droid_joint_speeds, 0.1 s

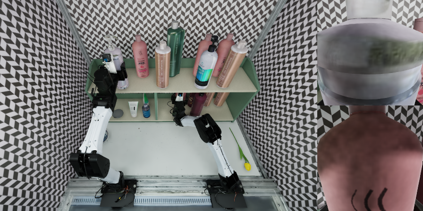R joints 30 141 91 62 44 -7, 595 -94 174, 96 -25 12, -25 -97 0, 79. L joints -2 87 95 0 -1 0, 486 293 509, 99 -1 13, -1 -100 0, 75. Camera -110 65 899, 63 1 -78, 0 -100 -1

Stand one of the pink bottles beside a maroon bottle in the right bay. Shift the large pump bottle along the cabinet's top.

[0.02, 0.03, 0.03, 0.10, 0.01, -0.08, 0.58, 0.00, 0.00, 0.00, 0.00, 0.00, 0.01, 0.63]
